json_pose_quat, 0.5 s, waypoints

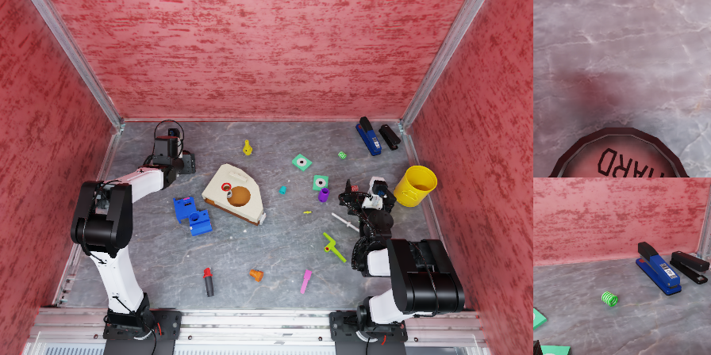R 366 -324 144, 99 -11 -8, -11 -99 -4, 95. L 518 266 56, 70 2 -71, 3 -100 0, 68. Camera -83 -38 924, 52 1 -85, 1 -100 -1
{"right": {"position": [0.366, -0.324, 0.144], "rotation": [0.022, 0.734, -0.054, 0.676], "gripper": 0.095}, "left": {"position": [0.518, 0.266, 0.056], "rotation": [0.006, -0.925, -0.011, -0.380], "gripper": 0.068}}

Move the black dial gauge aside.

{"left": {"position": [0.466, 0.190, 0.168], "rotation": [-0.027, -0.922, 0.061, -0.380], "gripper": 0.026}}
